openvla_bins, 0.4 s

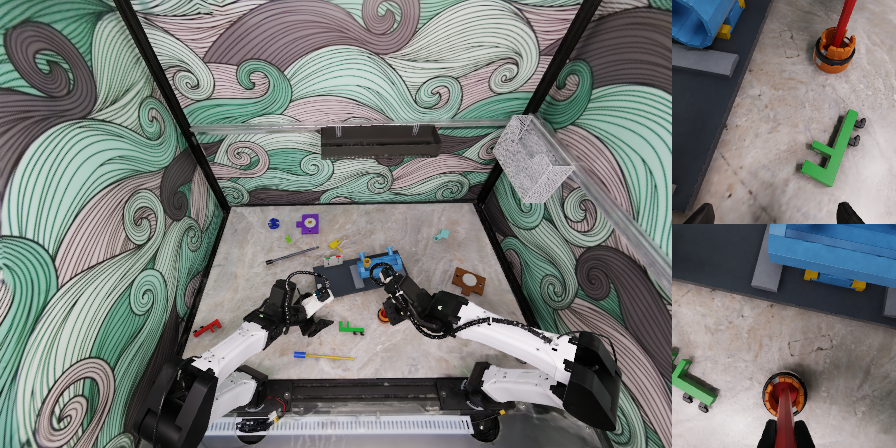R 162 235 811, -24 15 96, 90 -34 28, 10. L -33 276 847, 74 13 66, 42 68 -61, 69. Camera 905, -2 -64 -77

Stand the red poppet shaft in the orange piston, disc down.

128 129 128 128 128 128 0 128 128 128 128 128 128 187
